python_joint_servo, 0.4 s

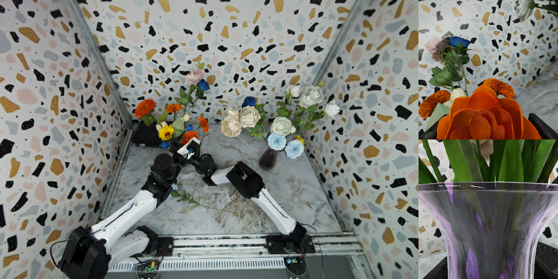R joints 48 153 96 76 -7 2, 431 202 148, 54 78 33, 82 -57 0, 75. L joints -32 61 38 28 -5 33, 333 120 333, 90 -43 10, -32 -78 -54, 73. Camera -130 61 881, 64 -2 -76, -2 -100 1
right.servo_j([0.840, 2.668, 1.673, 1.332, -0.119, 0.043])
right.gripper.move(0.075)
left.servo_j([-0.558, 1.071, 0.668, 0.493, -0.094, 0.582])
left.gripper.move(0.073)

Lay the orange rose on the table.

right.gripper.move(0.069)
left.servo_j([-0.558, 1.072, 0.669, 0.494, -0.094, 0.582])
left.gripper.move(0.058)
